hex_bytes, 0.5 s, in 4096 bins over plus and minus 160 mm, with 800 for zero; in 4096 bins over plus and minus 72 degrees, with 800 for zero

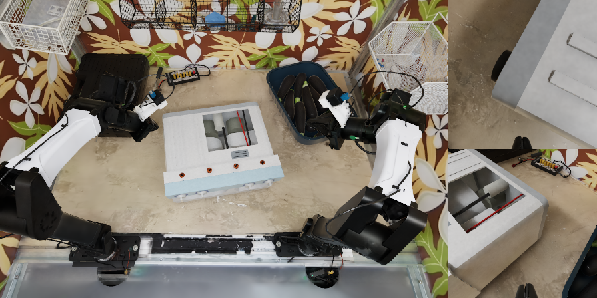R 249 584 397, -72 50 48, 55 1 83, 0. L -210 685 448, 45 82 34, 62 -1 -79, 0. Camera 834, 1 88 48, 100 -1 0

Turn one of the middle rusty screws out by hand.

80980680A8007FF800FFF8BE89089D8077FA7FFFFF
